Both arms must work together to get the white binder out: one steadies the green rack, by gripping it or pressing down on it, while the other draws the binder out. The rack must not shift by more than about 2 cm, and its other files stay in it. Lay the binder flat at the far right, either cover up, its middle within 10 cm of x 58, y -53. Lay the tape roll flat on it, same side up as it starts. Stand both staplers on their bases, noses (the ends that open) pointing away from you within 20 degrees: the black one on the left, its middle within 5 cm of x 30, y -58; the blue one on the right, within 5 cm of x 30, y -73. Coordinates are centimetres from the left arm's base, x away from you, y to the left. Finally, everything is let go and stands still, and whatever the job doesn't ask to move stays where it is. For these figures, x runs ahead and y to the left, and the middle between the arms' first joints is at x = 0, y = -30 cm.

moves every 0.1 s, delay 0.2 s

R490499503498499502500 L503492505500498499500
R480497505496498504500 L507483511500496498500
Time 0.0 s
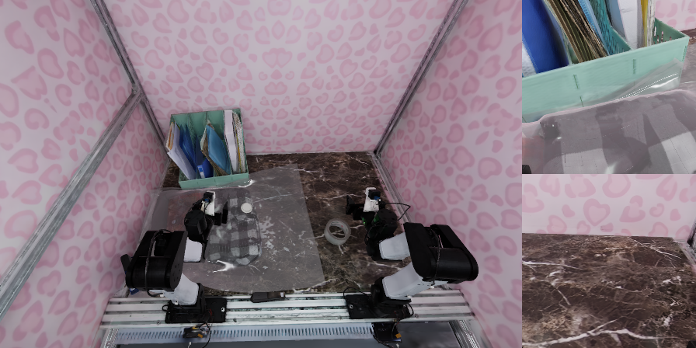C550 R601691378500516599600496500094 L451695376514526596598509484094

R468493510494497506490 L511471518501494496489
R463487514494497508490 L511460524503491495489
R463488515493499509494 L509462525501489494494
R464494513490499510493 L507467523499487494491
R464497513489500510493 L506469523498487493491
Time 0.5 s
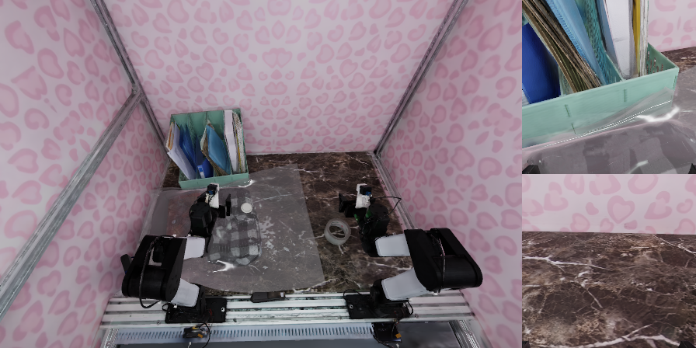C550 R589689381492521598600501508085 L457686381512523597599507486084

R464495513489500510500 L505469522498487493495
R462492513490500510493 L503467525498487494493
R462494513489500510493 L502468527498488494493
R463496513489500510500 L502472529498488495500
R462500513488499510493 L499482533497490496500
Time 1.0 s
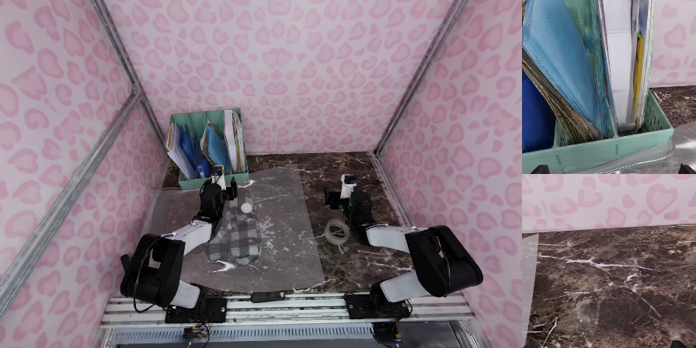C550 R572686386484529594598514513074 L462671392503521598600500497071

R461502512488499509493 L496490536496492497500
R460501512488498509500 L493491537496493497500
R459500512489498509494 L491492540497495498500
R459500513489498510494 L486492542498496498500
R458501512489498510500 L483495542498497499500
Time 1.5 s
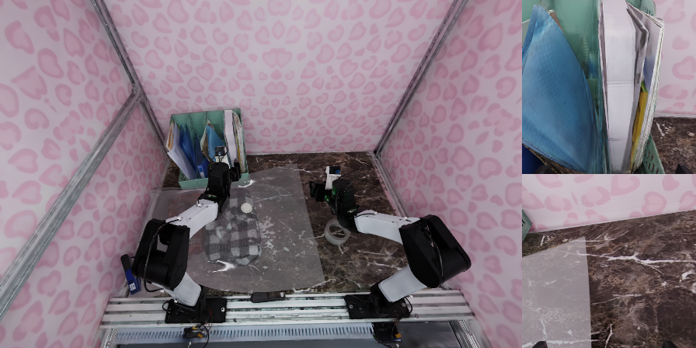C550 R556684392475538589595527515065 L464662406496521598600495505069

R457502512489497510500 L486498536
R455501511489497510500 L491498531
R454502511489496510492 L496499519
R452502511489496510492 L499500511
R453503510489495510495 L500501504
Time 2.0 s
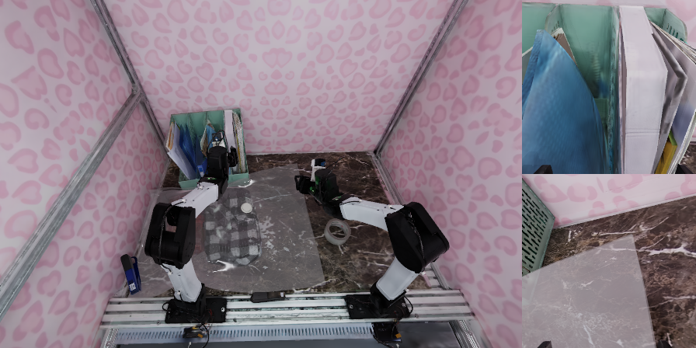C550 R540685398468545583591539514059 L459660420492522597599495509069

R453505510489495511495 L499500504
R452505509489495511500 L499500504
R453505509489495510500 L499499504
R451505508489494510500 L499499504
R451505508489494510500 L499500503
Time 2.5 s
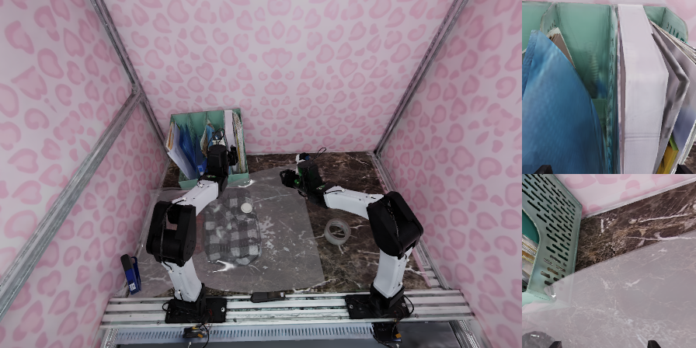C550 R523686404458549576584552513049 L460660421493523597599495509069

R452506508489494510500 L499500501
R455507507489495510492
R460507505489495509492
R465506503491496507500
R470505502492496506500
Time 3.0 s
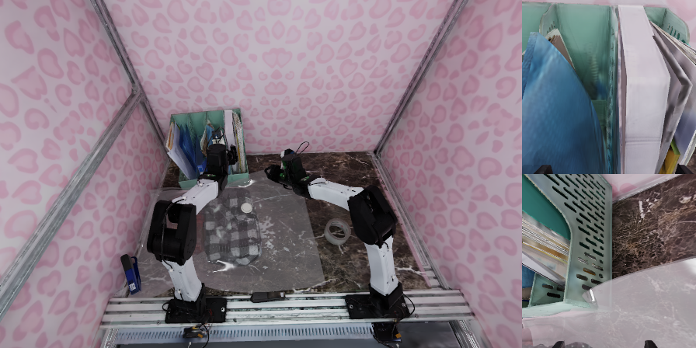C550 R506688409447551568577563512043 L459660422493524597599495508069

R475504501494497505500
R479504500495497504500
R482503500496497503500
R483503500496497503500
R484502501497498503500
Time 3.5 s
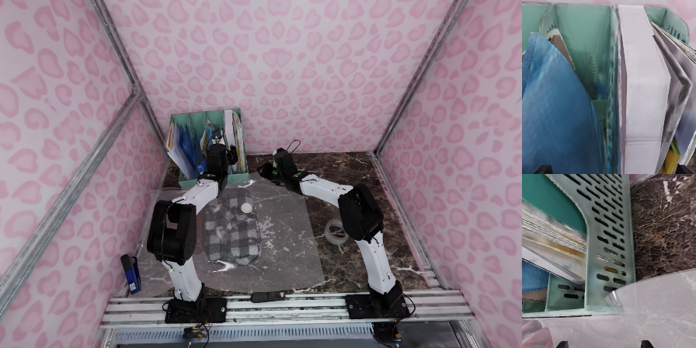C550 R498689411442552563572569509041 L459660422493524597599495508069

R484502500497498503500
R484503500497498503500
R485502500497497502500
R488502499498498502500
R490501499
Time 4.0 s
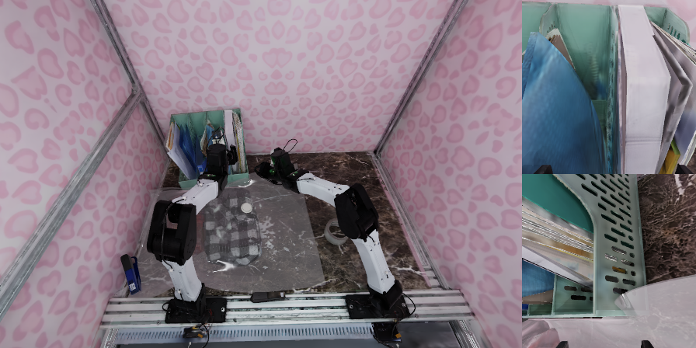C550 R494690412440552561570571508041 L459660422493524597599495508069

R492501498
R492501498
R492501498
R492501498
R493501498
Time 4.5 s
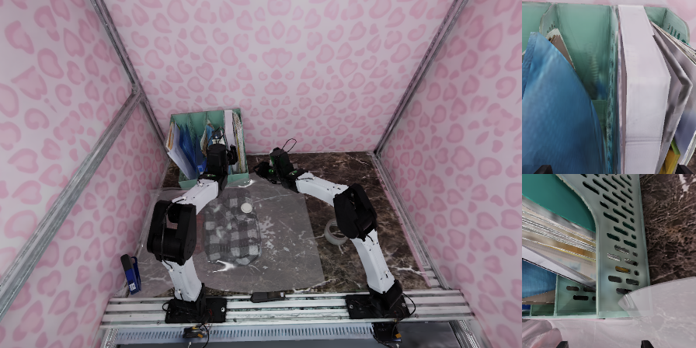C550 R493690412439552560569572507041 L459660422493524597599495508069

R496501499
hold
hold
hold
hold
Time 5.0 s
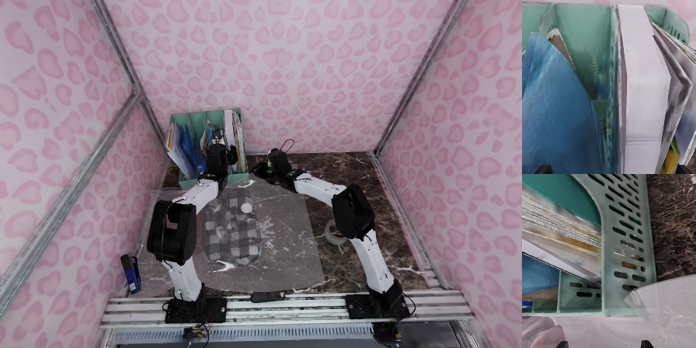C550 R491690412438552559568573508041 L459660422493524597599495508069

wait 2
R495506508 L498503515
R488512515500499500500 L497505529500498500500
R489513514 L497507530
R490517511 L497511525
R492516510 L496511518
R489511513 L496506517
R489511513 L495506515
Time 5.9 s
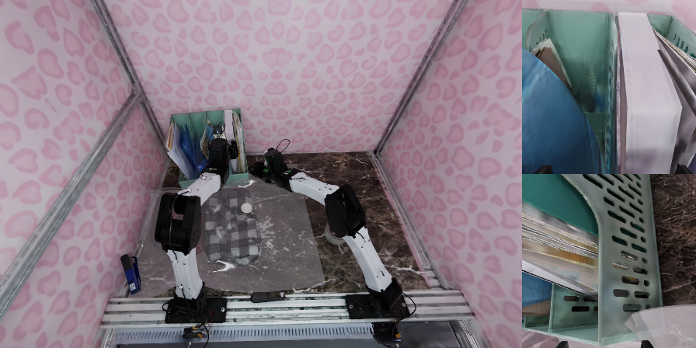C550 R487694417437552558568573508041 L459661431492522597599494509069

R490512510 L498508510
R490513509 L500509507
R490512507 L505509505
R490512506 L510509504
R494510502 L515508503
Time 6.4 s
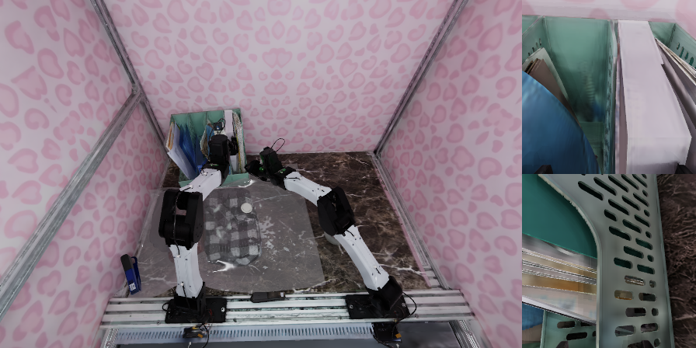C550 R482698423437551559567573509041 L459660436492522597599493509069

R497508499 L516508503
R499505497 L518508503
R499502497 L517508503
R498501498500499499488 L511510504
R498502498500499499488 L510511506
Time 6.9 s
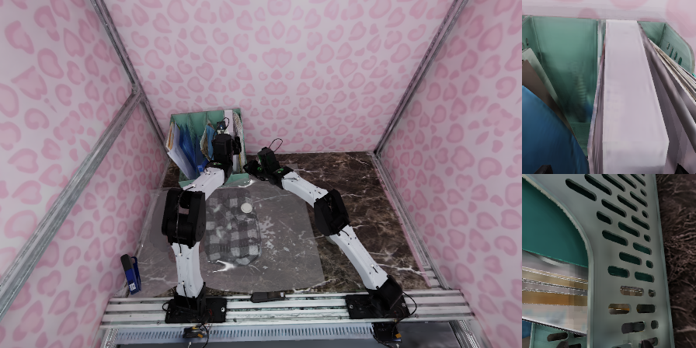C550 R481700424437552558568573508041 L462660437492522597599494509069

R499501498500499499474 L508513510
R499502498500500499480 L507515513
R500501499500500499489 L507514511
R499501499500500500483 L507514510498503500500
R499501499500500500483 L508513509498503500500
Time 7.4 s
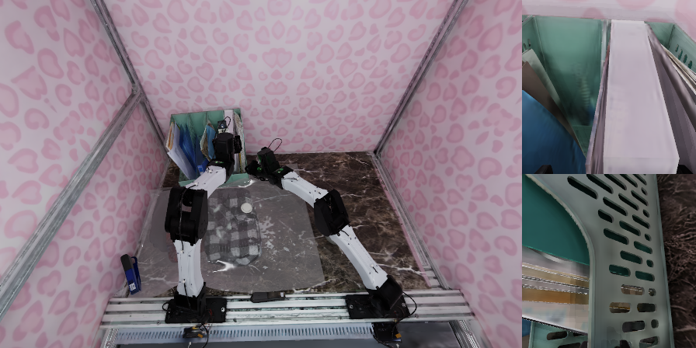C550 R481700424438552558569572509017 L462661440488522597599494513069

R499501499499500501484 L508513510498504500500
L508513509498504500500
L509512508498504500488
L509512507498504500488
L508511506498503501460
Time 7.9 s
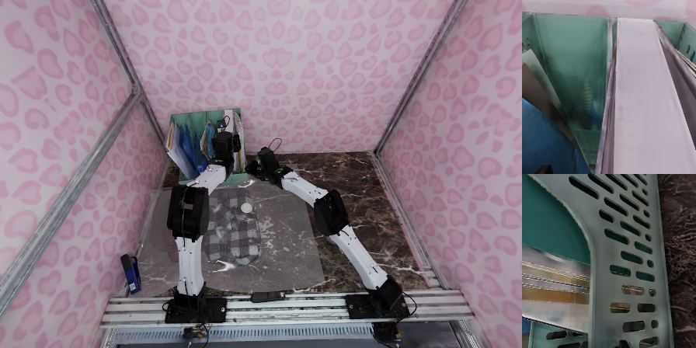C550 R481700424438552558569572510016 L461663443488522597599494513066

L507511504497502501466
L505511503497500501460
L503512502497500501461
L503512502497500501461
L503512502497500501461
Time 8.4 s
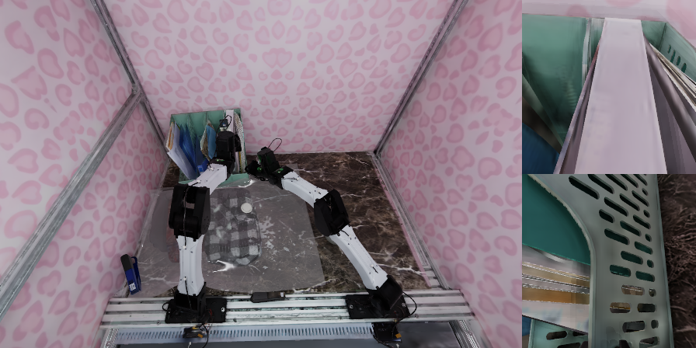C550 R481700424438552558569572510016 L464663444493522597599493509040

L503512502
L503512501
L502511501
L502511500
L501511500
L500511500
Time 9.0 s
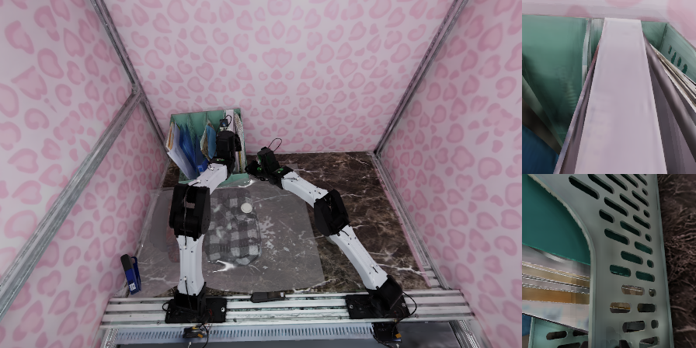C550 R481700424438552558569572510016 L464663444492522597599493509040

L501511500
L500510500
L501510499
L501510499
L501510499
L501510499
L500509499
L500509499
L501509499
L501509499
L500509499
L500509499
L500508499
L500507499
L500506499
L501506499
L500506499
L500506499
L500506499
L500506500
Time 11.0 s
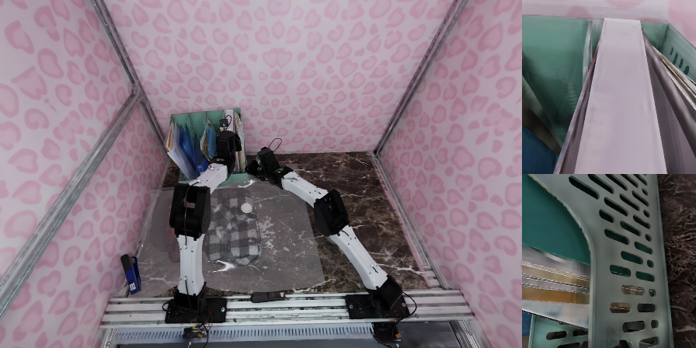C550 R481700424438552558569572510016 L464663445492521597599493510040

L501506500
L500506499
L500506499
L500506499
L500497498
L500489496
L500474494
L500460491
L499456491
L499443489
L499429488504500501490
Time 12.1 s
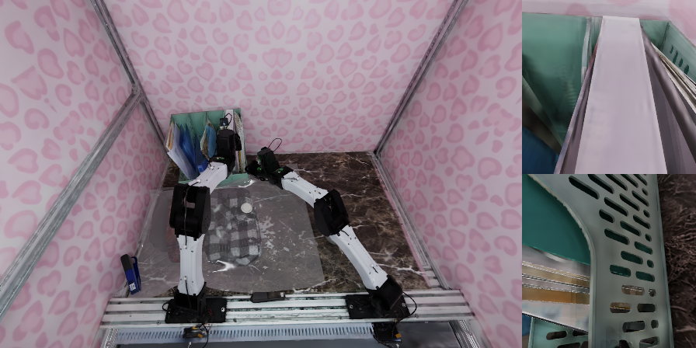C550 R481700424438552558569572510016 L464662444492525597599493510040

L498430488506500500490
L497420488509499500490
L496423489512499499490
L496422490514499499490
L495425492515499499490
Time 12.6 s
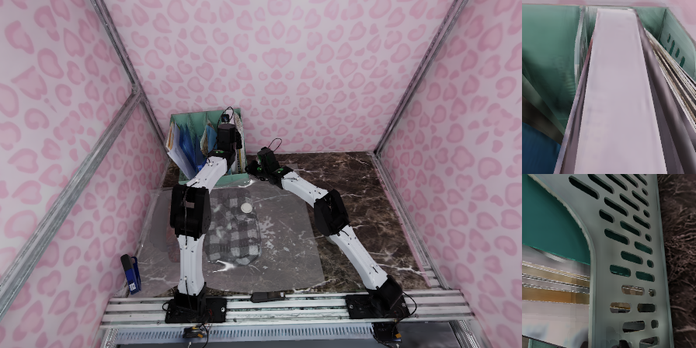C550 R481700424438552558569572510016 L465661443492535593599496510039

L494424492516499499490
L494424492516499499490
L494423493517499499490
L494426492516498499490
L494427493517498499490
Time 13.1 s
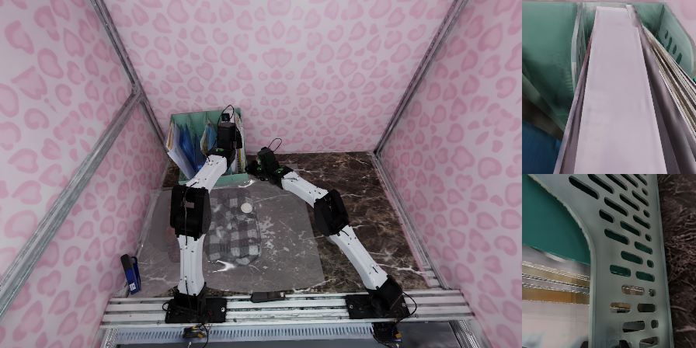C550 R481700424438552558569572510016 L465661443493537592600497509039

L494414491517498499490
L493421493517498499490
L495422493515498498490
L495434495512498498490
L498447487508498498490
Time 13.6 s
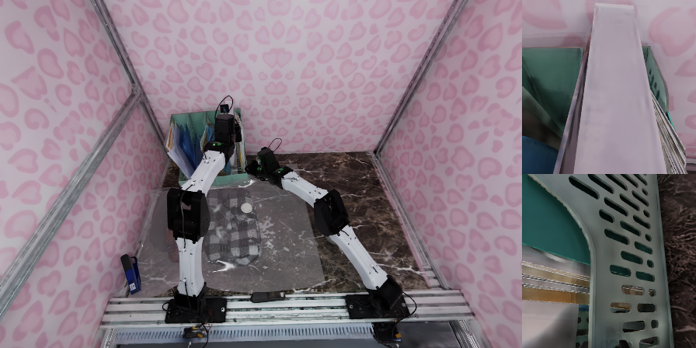C550 R481700424438552558569572510016 L466646440493532594600497508039

L501455478507498498490
L503470467506498498490
L503478460506498498490
L502485458507498497490
L502487461508497497490
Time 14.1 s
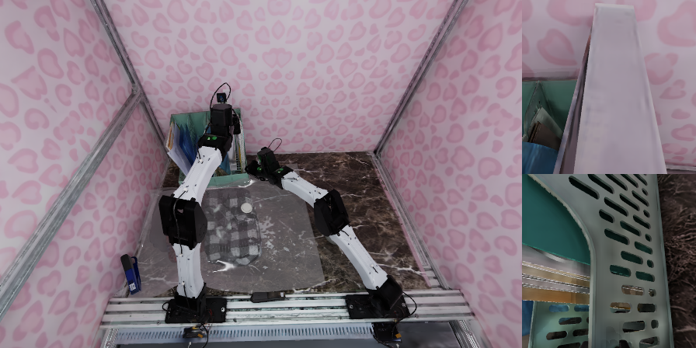C550 R481700424438552558569572510016 L467632432494530595600497507039

L501488463509496497490
L506485466511498496490
L512483466512500495490
L514482465512501494490
L512482466512500493490
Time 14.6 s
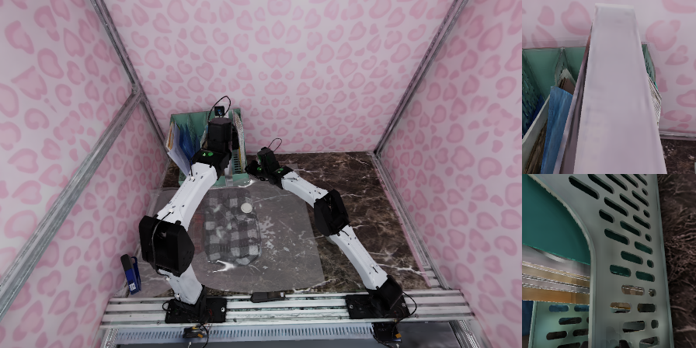C550 R481700424438552558569572510016 L466633412489533594599502511039

L511484465512500493490
L511486466511499492490
L511489466510499492490
L511490466510499492490
L511493465509499492490
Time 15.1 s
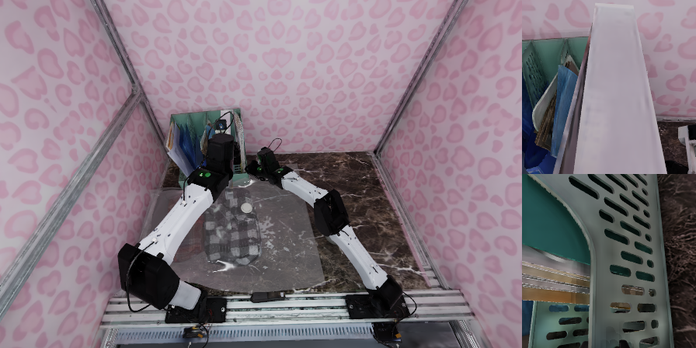C550 R481700424438552558569572510016 L469632394491530595600503509039

L510495469507498492490
L508496481507498492490
L505498492506498492490
R500501499500500500524 L504502501504498493490
R500500499500500500524 L505502505504499493490
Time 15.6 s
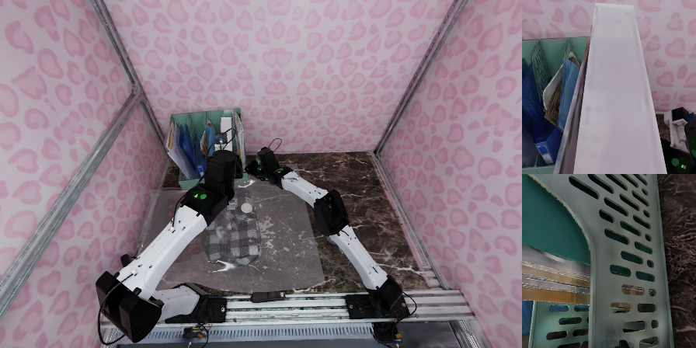C550 R481700424438552558569572510016 L471629379491526596600502509039

R500501499500500500520 L507501506504500493490
R501494503504499498500 L507500507505500492490
R504492506505499497500 L507500507505500492490
R504493506505499497500 L507500507505501492490
R511487500505500497500 L507498506505501493490
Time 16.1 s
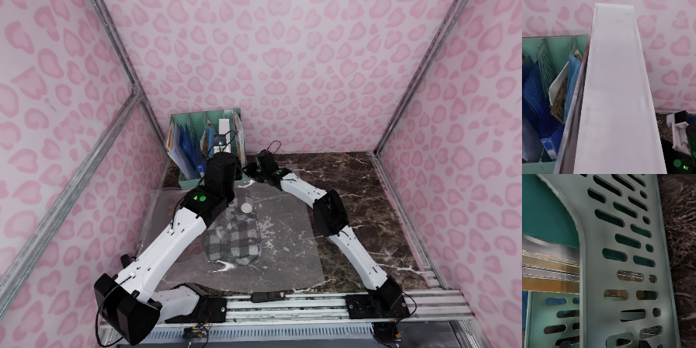C550 R479702422436553556567574505039 L470630378489526596599502510039

R518484494504500498500 L507494506505501494490
R526476484503500498500 L506492506505501495490
R532470477 L505493505504501497490
R534467477 L504496504
R535467478502500499500 L506500502501502501490
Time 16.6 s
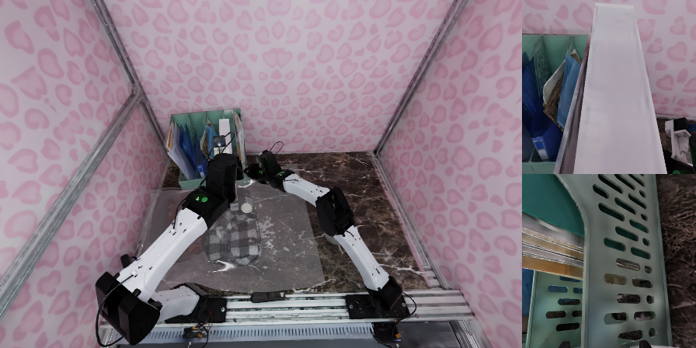C550 R483701419437553556568573508039 L471630379490524597599496511039

R534463479504500500500 L509502501501503503490
R535462478505499499500 L520506499503507508490
R535463477505498498500 L530509498504511513490
R534469476505497496500 L537511497506513517490
R535476474504496494500 L539507498508514519490
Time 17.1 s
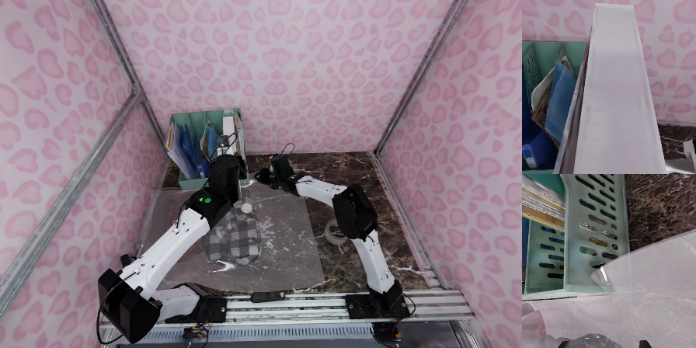C550 R496696407440559554572569506039 L476630379494521598600496507039

R536484473503496492500 L540504499510514520490
R538489471502495490500 L541503499511515520490
R539492469501495489500 L541502498511515520490
R540494468501495488500 L542501498511515520490
R540495468500495488500 L542501498512516520490
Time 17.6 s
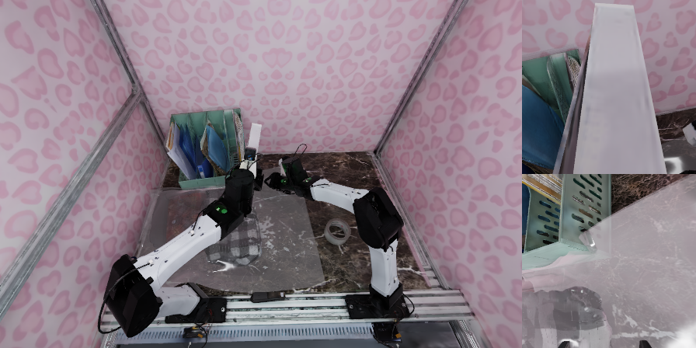C550 R508692396443563553578562511039 L492637377510513599598517488039

R540496468500496487500 L543502497512516521490
R541498468500496487500 L543503497512516521490
R542500467500496486500 L544503496512516521490
R543501467500496486500 L542503496511516520490
R544502468500497485500 L540504495511515519490
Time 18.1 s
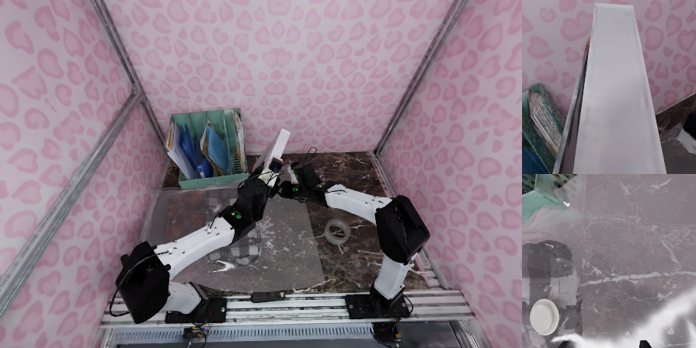C550 R520691383448570548584551517039 L509640376527506596588539473039

R545502467499497485500 L530501496509512515490
R545503467499497485500 L521498497507508511490
R546504466499497485500 L511494498505505507490
R546506465499496484500 L505492499505503504490
R546506465499496484500 L503492500504502502490
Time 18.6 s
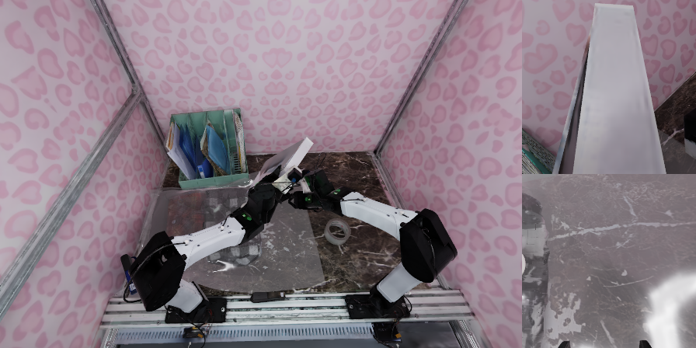C550 R533691370455578544589539522039 L521644374541504591575556464039

R546506465499496484500 L503492500503502502490
R546507465498497484500 L502494500503501502490
R546507465498497484500 L502495500502501502490
R546508464498497484500 L502495501
R547509463498497483500 L501496501
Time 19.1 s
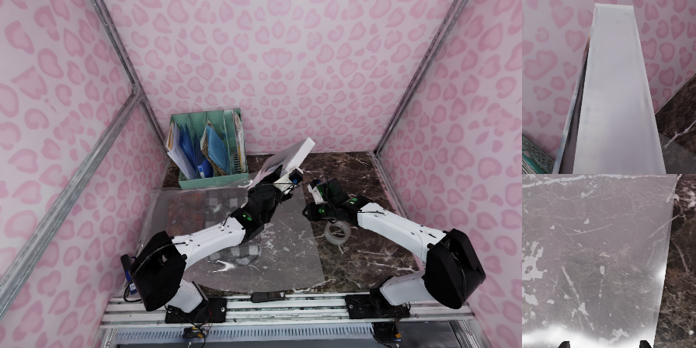C550 R546692358465584542593525528039 L521643374542503591573558464039

R546509464498497484500 L501496501
R536508473497498487500 L500495501
R533508476497499488500 L500495501
R529508478497499489500 L500497501
R529508477497499490500
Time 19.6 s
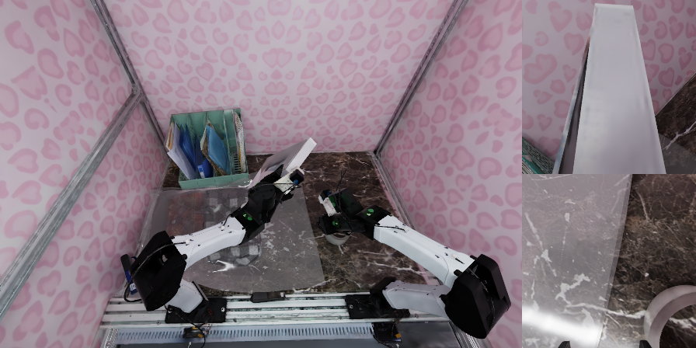C550 R557693347474588540594513532039 L522643374543502590572559464039

R527506480498500491500
R524506483498500492500
R522507484498500492500
R520507485498500493500
R519506486498501493500
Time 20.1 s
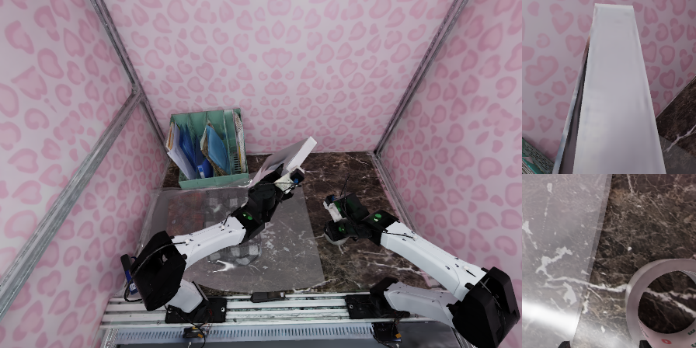C550 R563694342479590539594506535039 L522642374543502590572559464039

R519505487498501494500
R519505487498501494500
R517505488498501494500
R514505490498501495500
R512505491498501496500
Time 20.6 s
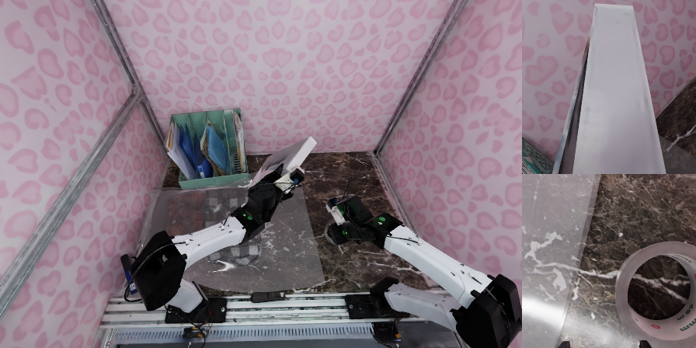C550 R566694339482591538593503536039 L522642374543502590572559464039

R511505492498501496500
R511505492498502496500
R511505493498502496500
R509504494498502497500
R506502496
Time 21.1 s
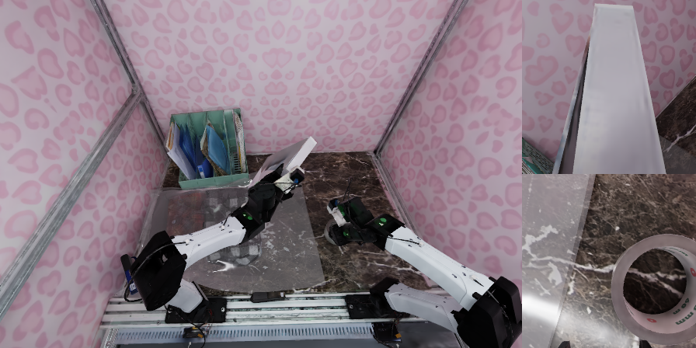C550 R567695338484591538593502536039 L522642374543502590572559464039

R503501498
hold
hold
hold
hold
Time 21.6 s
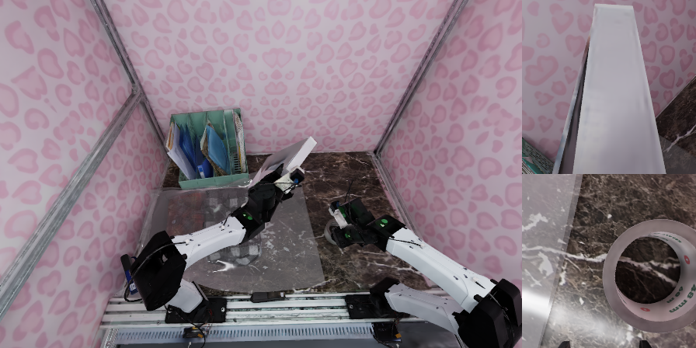C550 R569695336487592536594500535039 L522642374543502590572559464039

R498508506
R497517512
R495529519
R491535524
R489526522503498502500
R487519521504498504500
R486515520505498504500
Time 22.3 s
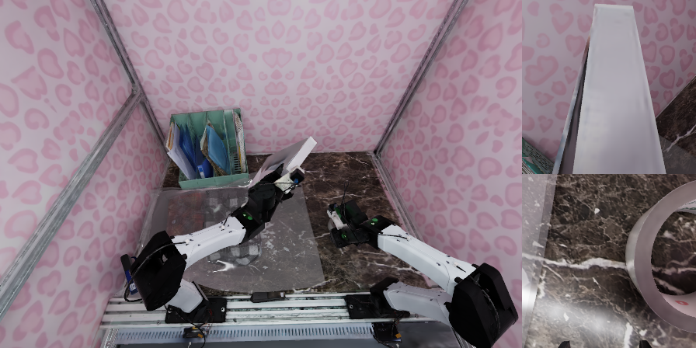C550 R571705339490594533595498532039 L522642374543502590572559464039

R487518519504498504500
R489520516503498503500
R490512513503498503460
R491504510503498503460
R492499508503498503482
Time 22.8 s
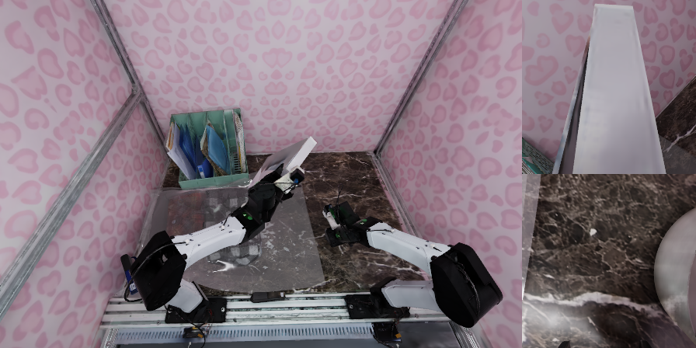C550 R569713343490593534595498532039 L522642374543502590572559464039

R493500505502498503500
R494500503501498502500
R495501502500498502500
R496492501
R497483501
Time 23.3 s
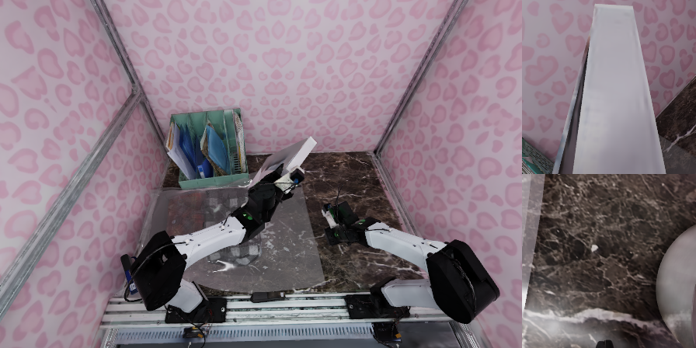C550 R568714346489592537595499532000 L522642374543502590572559464039

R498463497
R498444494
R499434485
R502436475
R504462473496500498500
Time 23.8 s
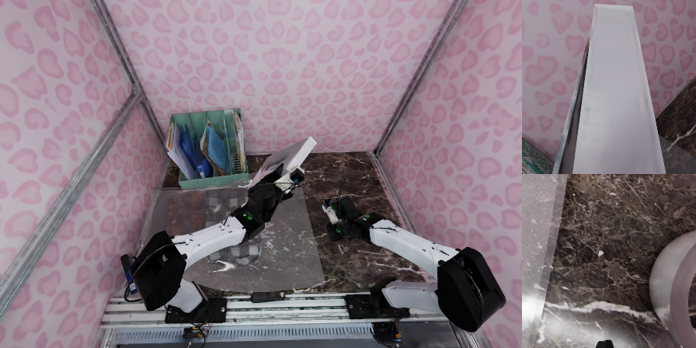C550 R567703347486591539594500533000 L522642374543502590572559464039

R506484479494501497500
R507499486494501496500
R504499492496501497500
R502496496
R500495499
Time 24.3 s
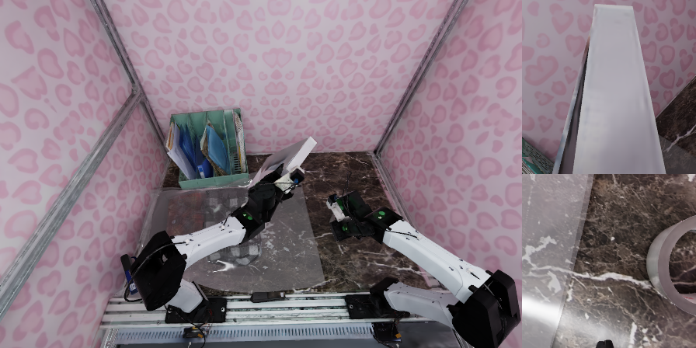C550 R567692341485592537594501535000 L522642374543502590572559464039

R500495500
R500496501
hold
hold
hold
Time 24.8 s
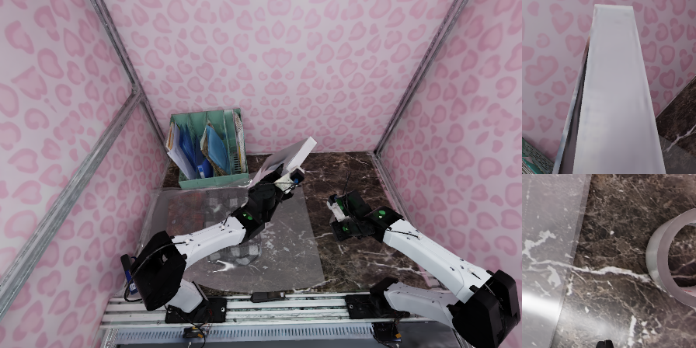C550 R567691340487592536594500534000 L522642374543502590572559464039

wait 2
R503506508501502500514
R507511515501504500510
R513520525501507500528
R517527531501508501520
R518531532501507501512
